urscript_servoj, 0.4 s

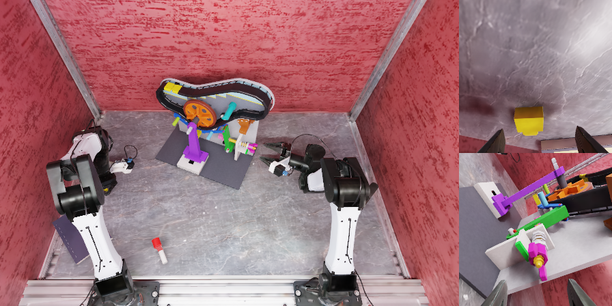R joints 2 132 59 73 -66 -62, 465 -140 108, 38 92 -1, 42 -16 89, 55. L joints 17 125 94 -67 -14 68, 355 453 34, -18 20 -96, -80 -61 3, 64. Camera -132 21 962, 57 -3 -82, -1 -100 3
servoj([0.0267, 2.3002, 1.0342, 1.2744, -1.1518, -1.0877]) # right
rq_move(102) # right
servoj([0.2929, 2.1775, 1.6404, -1.1630, -0.2518, 1.1945]) # left
rq_move(76) # left

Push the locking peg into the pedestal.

rq_move(104) # right
servoj([0.3013, 2.1765, 1.6012, -1.0743, -0.2509, 1.2081]) # left
rq_move(73) # left
